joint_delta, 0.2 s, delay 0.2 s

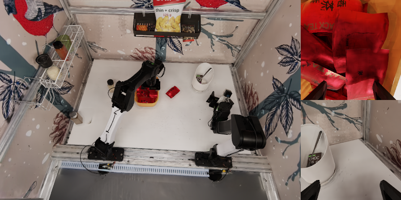R joints -1 87 12 65 15 7, 362 -359 133, 94 -28 -17, -30 -95 -8, 85. L joints -29 140 129 -75 -3 -31, 429 74 64, 8 4 -100, 3 -100 -4, 67. Camera -188 40 974, 51 3 -86, 6 -100 0

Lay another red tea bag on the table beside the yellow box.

L499500500500500500491
